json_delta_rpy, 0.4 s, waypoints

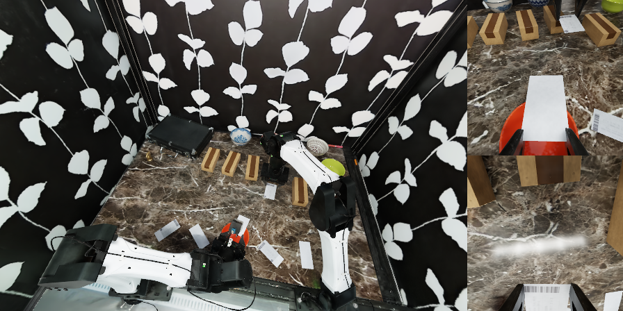R 377 -129 104, -5 -3 -100, -21 -98 4, 40. L 155 6 111, 81 -29 -51, -34 -94 -1, 40. Camera -61 19 797, 64 2 -77, 7 -100 3

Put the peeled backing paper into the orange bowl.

{"right": {"position": {"x": 22.7, "y": -58.3, "z": 1.7}, "rotation": {"roll": 1.8, "pitch": -1.8, "yaw": 3.0}, "grip": 0.30}, "left": {"position": {"x": -14.6, "y": 16.7, "z": -13.0}, "rotation": {"roll": 4.1, "pitch": 9.3, "yaw": 0.1}, "grip": 0.30}}
